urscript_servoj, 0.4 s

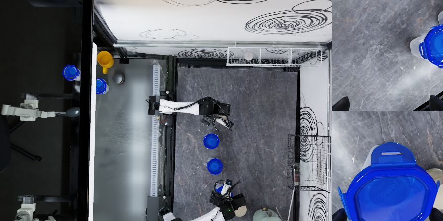R joints 23 101 90 -76 1 -52, 312 -176 154, 5 0 -100, 96 -27 5, 93. L joints -2 74 79 -76 11 31, 261 261 233, 29 -21 -93, -57 -82 1, 94. Camera 23 256 2016, -1 2 -100, 100 2 -1
servoj([0.4051, 1.7688, 1.5741, -1.3268, 0.0241, -0.9029]) # right
rq_move(3) # right
servoj([-0.0336, 1.2912, 1.3705, -1.3324, 0.1937, 0.5365]) # left
rq_move(2) # left

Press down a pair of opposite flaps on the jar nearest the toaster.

servoj([0.4042, 1.8091, 1.5741, -1.3315, 0.0029, -0.9032]) # right
rq_move(0) # right
servoj([-0.0336, 1.2912, 1.3706, -1.3314, 0.1928, 0.5365]) # left
rq_move(0) # left
